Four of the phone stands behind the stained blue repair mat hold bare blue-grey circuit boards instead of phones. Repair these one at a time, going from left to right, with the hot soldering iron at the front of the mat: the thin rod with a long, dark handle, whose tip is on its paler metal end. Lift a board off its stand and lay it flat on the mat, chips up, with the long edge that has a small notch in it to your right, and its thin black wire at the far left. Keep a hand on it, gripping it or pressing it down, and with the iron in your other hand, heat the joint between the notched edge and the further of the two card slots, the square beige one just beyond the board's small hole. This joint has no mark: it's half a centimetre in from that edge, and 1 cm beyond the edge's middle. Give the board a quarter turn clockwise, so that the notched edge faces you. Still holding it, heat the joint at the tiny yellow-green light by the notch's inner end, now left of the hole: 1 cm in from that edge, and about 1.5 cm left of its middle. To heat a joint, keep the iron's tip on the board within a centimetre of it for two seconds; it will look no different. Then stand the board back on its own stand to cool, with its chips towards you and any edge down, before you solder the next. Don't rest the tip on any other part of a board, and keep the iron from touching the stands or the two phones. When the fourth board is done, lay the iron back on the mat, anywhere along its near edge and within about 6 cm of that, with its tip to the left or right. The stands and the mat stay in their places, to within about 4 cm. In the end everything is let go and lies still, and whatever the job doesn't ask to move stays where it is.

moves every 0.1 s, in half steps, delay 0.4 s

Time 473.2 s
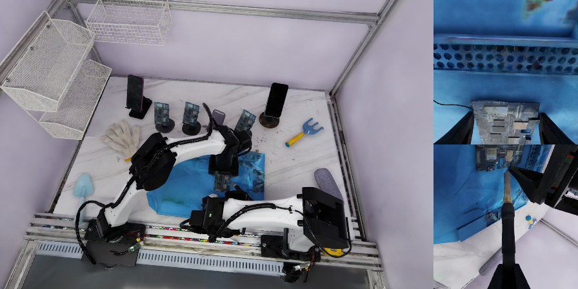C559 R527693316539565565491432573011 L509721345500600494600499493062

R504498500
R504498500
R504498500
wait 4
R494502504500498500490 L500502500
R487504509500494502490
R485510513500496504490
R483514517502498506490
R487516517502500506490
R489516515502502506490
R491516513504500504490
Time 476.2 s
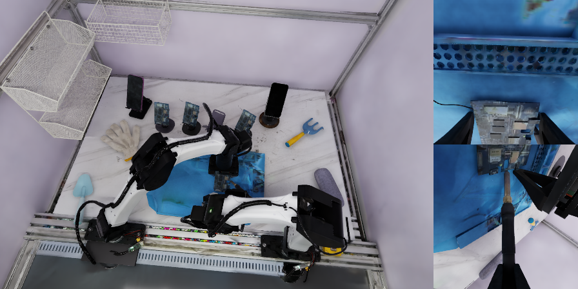C559 R528697319541565564490433574011 L509721345500600494600500493062

R496498502
R496498502
R496498500
R496498500
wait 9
L504500502
L504500502
L504500502
L504500504
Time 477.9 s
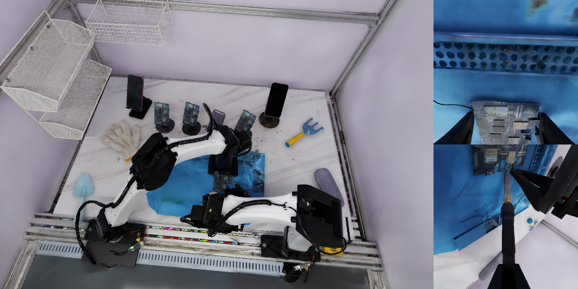C559 R527697319540565565491432573011 L509721344499600494600501493062

L504500502
L504500502
R500490500 L506500501
R500480500 L504500502
R500482500 L504500502
R506488498 L504500504
R508498497498500494490 L504500504
R502502500496500494490 L504500502
R502508500496500494490 L506500501
R506516498495498492490 L504500502
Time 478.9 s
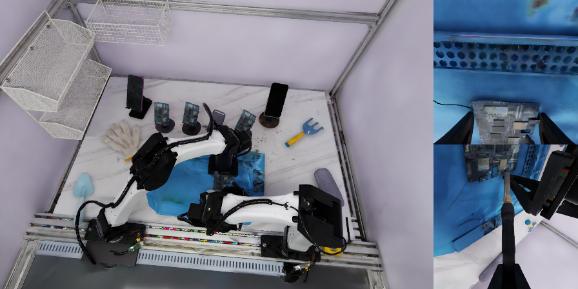C559 R525695320538565566493431572012 L509721344499600494600501493062

R516522495495498488490 L504500504
R523524492495498484490 L504500504
R528522494495498482490 L504500502
R530520493495498482490 L504500502
R530516493493500485490 L504500502
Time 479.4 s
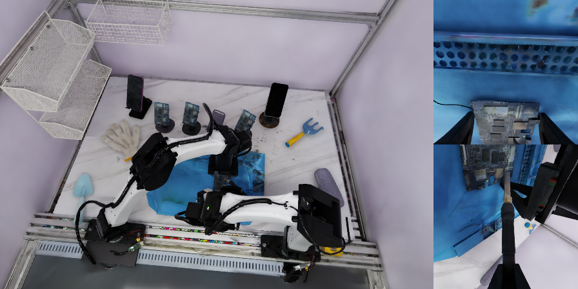C559 R522695321536566566496430571012 L509721344499600494600501493062

R527514492493500485490 L504500502
R527514492493498485490 L504500502
R527514492493498485490 L504500504
R525510492493498485490 L504500504
R518506495495500488490 L504500502
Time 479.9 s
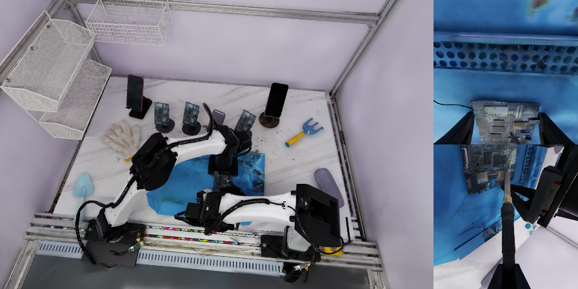C559 R522696321536565567496430571012 L509721344499600494600501493062

R512502495495500492490 L504500502
R510502495496500494490 L504500502
R510504495496500494490 L504500504
R506504496 L504500502
R506504496 L504500502
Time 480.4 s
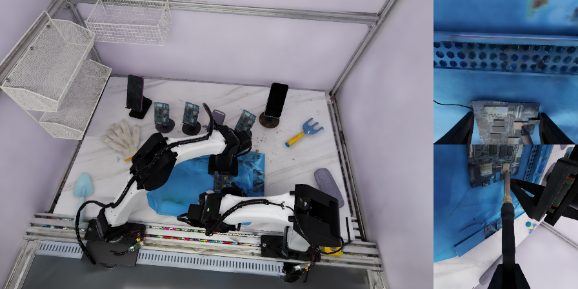C559 R524697321538564566492431572012 L509721344499600494600501493062

R506504496 L504500502
R504504496 L504500504
R504504496 L504500504
R504504496 L504500502
R504504496 L504500502
R504504496 L504500502
R502504496 L504500504
R502502498 L504500502
L504500502
L504500502
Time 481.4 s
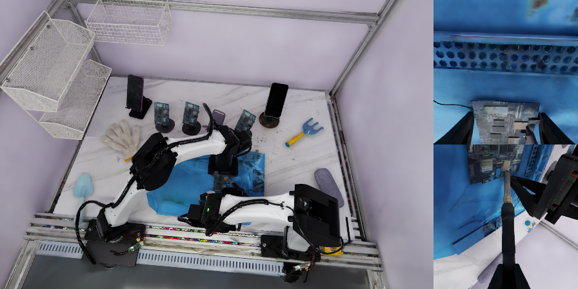C559 R525697320540564566491431572011 L509721344499600494600501493062

L504500504
L504500502
L504500502
L504500502
L504500504
L504500502
L504500504
L504500502
L504500502
L504500502
L504500504
R502496496 L504500502
R501490494 L504500502
R505478488500498500490 L504500502
R506466481 L504500504
R514448471500492500490 L500496500500504498500
R517430466502490502490 L496490498500508500500
R510416471509488509490 L496484496498518500500
R500412476513486513490 L494478497498530500500
R483424483515486517490 L494470497498548500500
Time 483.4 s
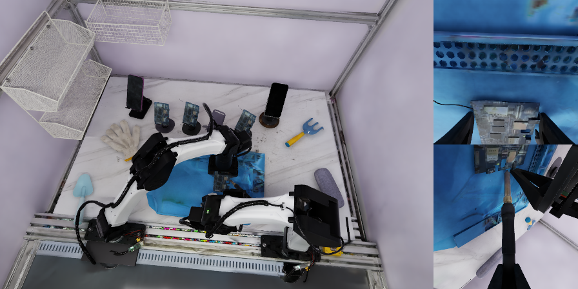C559 R528696317543565563486436576012 L509721344499600494600501493062

R471436490518484521490 L496464498500560498500
R462450499518488521490 L504460504501576494500
R454456506518490523490 L513456513505588490500
R451460512518492521490 L519458516507598487500
R447466516518494519490 L519464516507604487500
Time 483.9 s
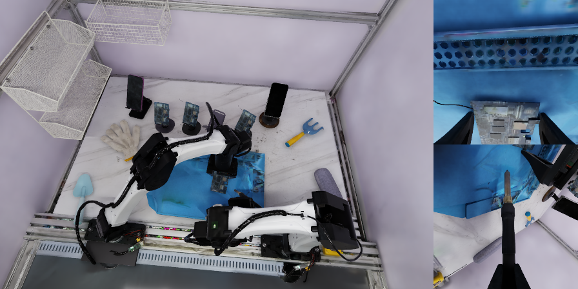C559 R530687309538566564477439576012 L507721343495599491597503478062

R445470519517494517490 L517470515507608489500
R443470519517494517490 L519472512507610489500
R441470519518494519490 L523472514509608489500
R439472519518494521490 L527470514509604487500
R442476521518498521490 L527472516511592487500
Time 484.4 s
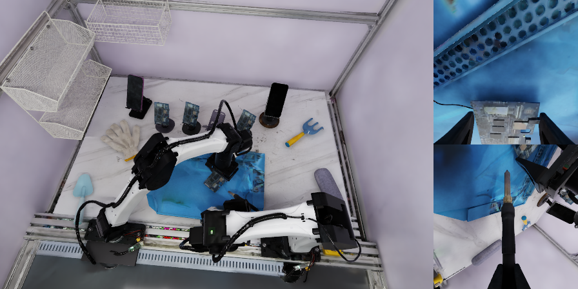C559 R525685307535567566476439575012 L506719344492599492573500432062

R442480523518500523490 L527474516511582487500
R444486527518506523490 L527480516511566485500
R446490529518510525490 L529486514509554485500
R449496532518514525490 L525492512509538485500
R453500534518516525490 L523492510509528487500
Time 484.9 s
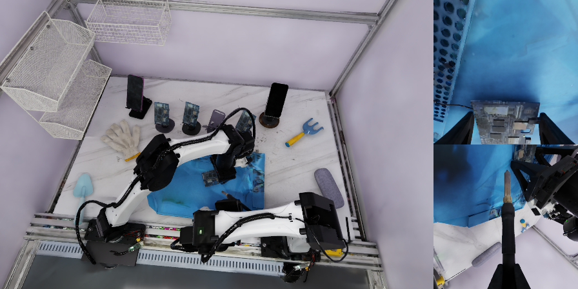C559 R519685307535567566476439575012 L506720344490599495525498403062

R455500534518514525490 L521496508507518487500
R457500534520514522490 L519498508507512487500
R457498534520510522490 L519502508505510488500
R459496532518508521490 L519504506505508490500
R462490529518506521490 L517504507503506490500
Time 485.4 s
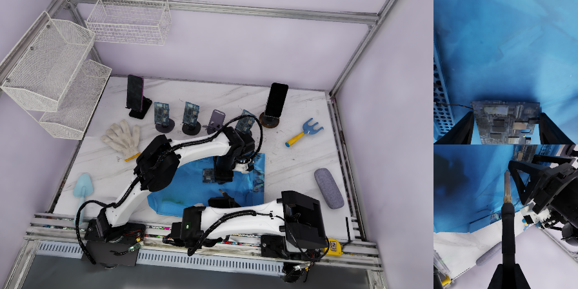C559 R515689310542566563482438577012 L506721344490599498505498400062

R462486527518502521490 L517504507503506490500
R464484525518500521490 L517504507503506490500
R466482523518500521490 L516504505503506490500
R466480523518498523490 L517504507503506490500
R466480521520498522490 L517504507503506490500
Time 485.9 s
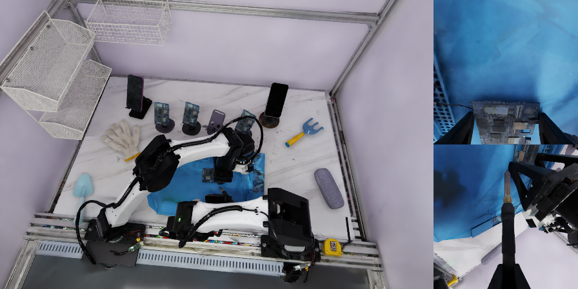C559 R514692312547565560486438577012 L506721344490600499503499400062

R468480521520498522490 L517504507503506492500
R468480521520498520490 L516504505503506492500
R472480522518498519490 L516504505503506492500
R478482520515496513490 L517504507503506492500
R487486515513496507490 L517504507501506492500
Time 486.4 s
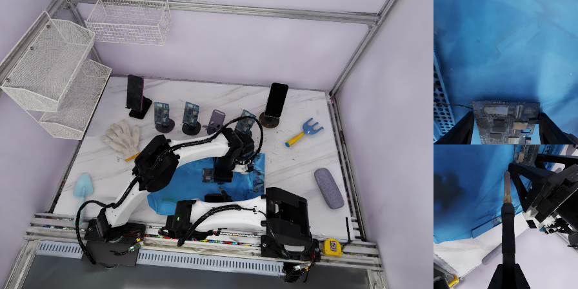C559 R513692312546565560488438577012 L506721344491600499503499400062

R493488511508496503490 L517504507501506492500
R497490506506498501490 L517504507503506492500
R498492502 L516504505501506492500
R500496500 L517504507501506492500
L517504507501506492500
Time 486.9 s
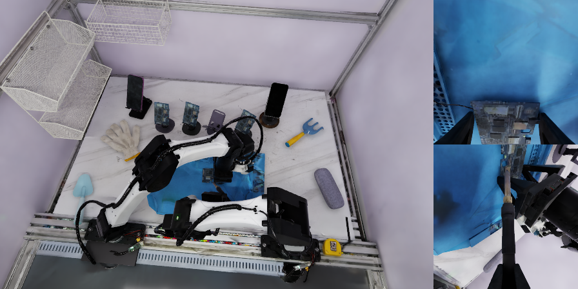C559 R510691314541564564492432573012 L506721344491600499503499400062

L517504507503506492500
L516504505503506492500
L517504507501506492500
L517504507501506492500
L517504507503506492500
L516504505503506492500
L517504507501506492500
L517504507501506492500
L517504507503506492500
L516504505501506492500
L517504507501506492500
R496504500498500502490 L514502505501504490500
R490510503499498506490 L512502503501500488500
R486516505499498506490 L506502499501500490500
R482524505499498506490 L502502498499502490500
R485530507 L504502496499502492500
R487536507 L504500496497502492500
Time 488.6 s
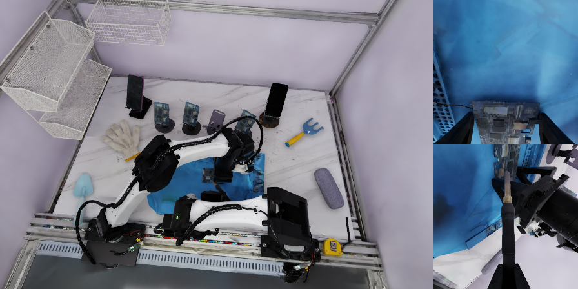C559 R509690315540563566493431572011 L506721344491600499503500400062

R491540507498498498490 L504500496498502494500
R494542504499498494490 L504500496498502494500
R496540504499498492490 L504500496498502494500
R500538504499498490490 L504500496498502494500
R500534504499498492490 L504500496496502494500
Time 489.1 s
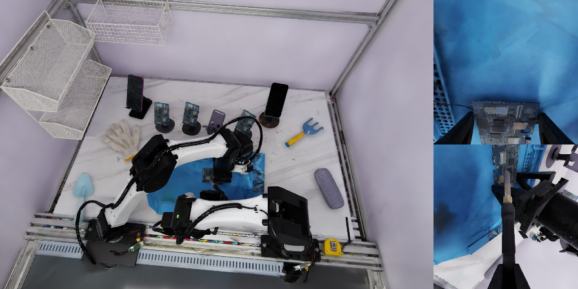C559 R508692316538565566496430572011 L506721344493600501503501400062

R502530504499498492490 L504500496496502494500
R500528502499498492490 L504500496496502494500
R498526502499498494490 L504500496496502494500
R498526502499498494490 L504500496496502494500
R498526502499498494490 L504500496496502494500
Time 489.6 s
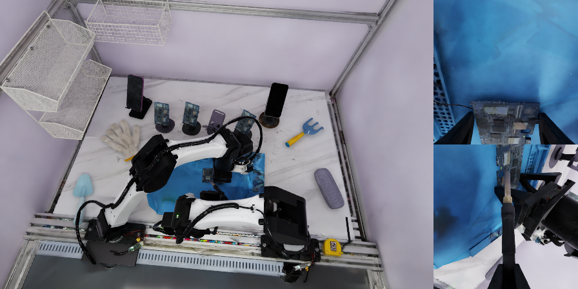C559 R508694316539565565495430572011 L506721344493600501503501400062

R498526502499498494490 L504500496496502494500
R500522502499498494490 L504500496496502494500
R498512502 L504500496496502494500
R498502502 L504500496496502494500
L504500496496502494500
L504500496496502494500
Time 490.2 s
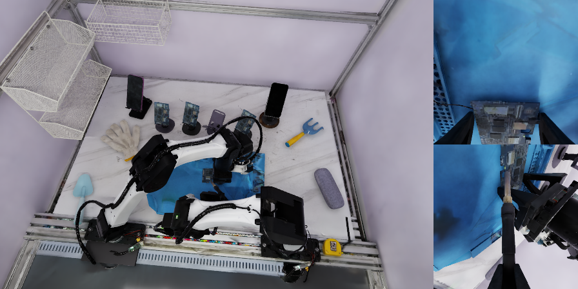C559 R508697316541564565493431572011 L506721344493600501503501400062

L504500496496502494500
L504500496496502494500
L504500496496502494500
L504500496496502494500
L504500496496502494500
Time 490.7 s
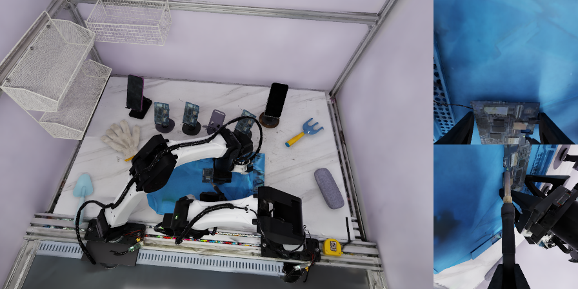C559 R508697316541564566492431572011 L506721344493600501503501400062

L504500496496502494500
L504500496496502494500
L504500496496502494500
L504500496496502494500
L504500496496502494500
L504500496496502494500
L504500496498502494500
L504500496496502494500
L504500496496502494500
L504500496496502494500
L504500496496502494500
L504500496496502494500
L504500496496502494500
L504500496496502494500
L504500496496502494500
L504500496496502494500
L504500496496502494500
R500490500 L504500496496502494500
R500480500 L504500496496502494500
R498482502500498500490 L504500496496502494500
R494488502500496500490 L504500496496502494500
R497496506500498502490 L504500496496502494500
R499498510501500506490 L504500496496502494500
R499504510501502506490 L504500496496502494500
R499508506502502506490 L504500496496502494500
R500512500502500504490 L504500496496502494500
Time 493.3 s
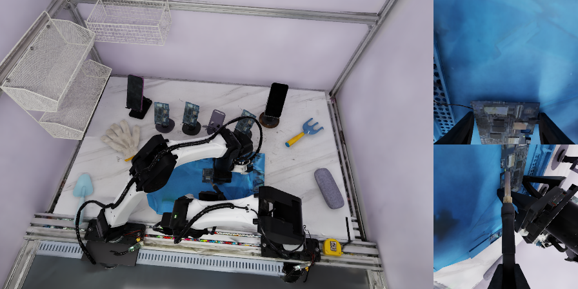C559 R507696317540564566491431572011 L506721344493600501503501400062

R504514498502498500490 L504500496496502494500
R504512498 L504500496496502494500
R504510500 L504500496496502494500
R502508500 L504500496496502494500
R502508500 L504500496496502494500
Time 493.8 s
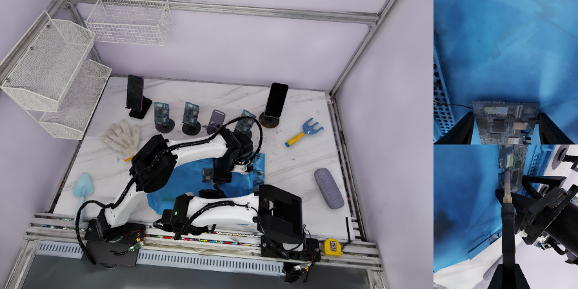C559 R508696318541564565493431572011 L506721344493600501503501400062

R502508500 L504500496498502494500
R502508500 L504500496496502494500
R500506500 L504500496496502494500
R500506498 L504500496496502496500
R500504498 L504500496496502494500
R500504496 L504500496496502494500
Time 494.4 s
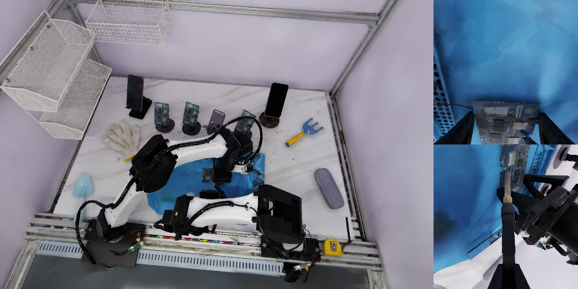C559 R508697318542563565492431572011 L506721344493600501503501400062

R500504496 L504500496496502494500
R500502496 L504500496496502494500
R500502496 L504500496496502496500
R500502496 L504500496496502496500
R500502496 L504500496496502494500
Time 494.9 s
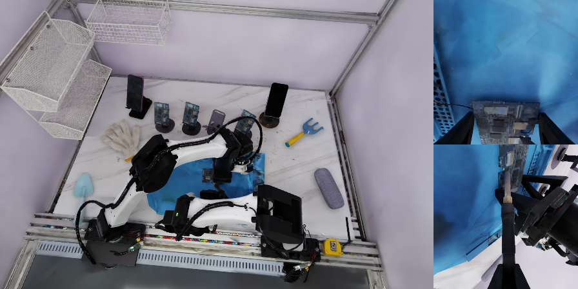C559 R508697318541562567491430571011 L506721344493600501503501400062

R500502496 L504500496496502494500
R500502496 L504500496496502494500
R500502496 L504500496496502496500
R500502496 L504500496496502496500
L504500496496502494500
L504500496496502494500
L504500496496502496500
L504500496496502494500
L504500496496502494500
L504500496496502494500
L504500496496502496500
L504500496496502494500
L504500496496502494500
L504500496496502494500
L504500496496502496500
L504500496496502494500
L504500496496502496500
L504500496496502494500
L504500496496502494500
R500494498 L504500496496502496500
R500490496 L504500496496502496500
R501476492500498500490 L504500496496502494500
R501462488500494500490 L504500496496502494500
R510442479500488496490 L501498494496502496500
R518424476501480492490 L499498494
R536414479503472490490 L504490498498496494500
R551416484503468488490 L508482501499494492500
R578430491501464484490 L511466509503486484500
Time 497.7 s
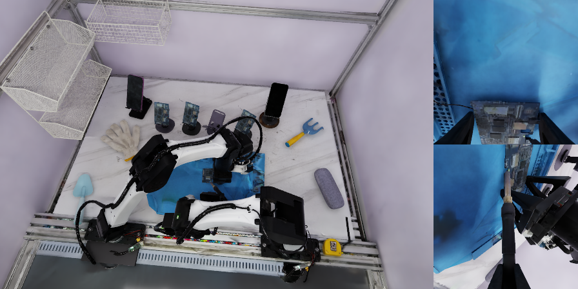C559 R508696315538566564493433574012 L506721344493600501503501400062

R594446500498462478490 L512452519506478477500
R612458515498468480490 L513430533511466469500
R621464526499476484490 L514408547517458460500
R611472531501488490490 L520378571526450448500
R601476534504498496490 L530352590535444435500
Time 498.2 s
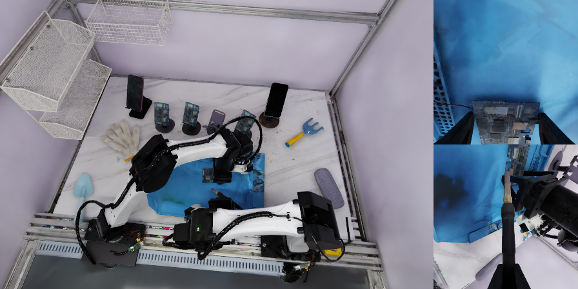C559 R517685308525570567479436574012 L506721344494600501506501400062

R575480530508504497490 L529338610542436428500
R556482525510506497490 L524336622544432424500
R534484519512504495490 L513344631544430426500
R519486516511502493490 L503350636546428428500
R513486515511502491490 L499356637544434432500
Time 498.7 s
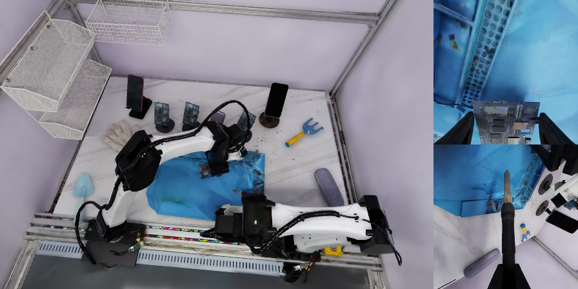C559 R537681311518574565476440576012 L503710353509599510537506407062

R511486515511502491490 L499360635545438436500
R511486517511502491490 L501366626543446442500
R511486517511502491490 L500374618542452448500
R509486515509500493490 L500380600538462455500
R505486514510500495490 L502386590535470461500
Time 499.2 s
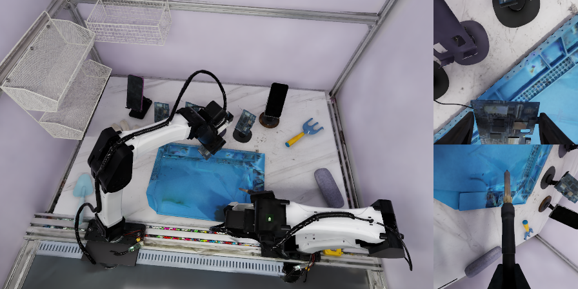C559 R540681311518574564478439576012 L499697374527590534573504432062

R503488510508500497490 L506394574533478467500
R501492506 L509398563532484471500
R498494504 L514404553530490475500
R498496502 L516408545528494478500
L515410541526496480500
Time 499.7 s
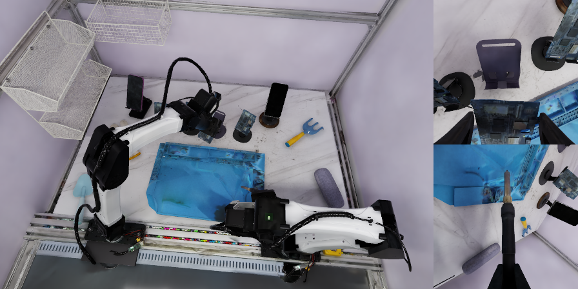C559 R542680313521572566476438575012 L496692387529582549587498451062

L513414539525496482500
L513414537525496482500
L513418537525496482500
L511428531523496484500
L508440521517498487500
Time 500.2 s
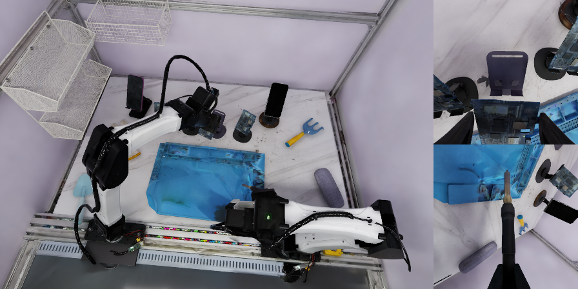C559 R542680313522570568476437574012 L496690389530580551589496454062

L505452512513500489500
L502460506509500493500
L502474502506500496500
L502492498
L502506498
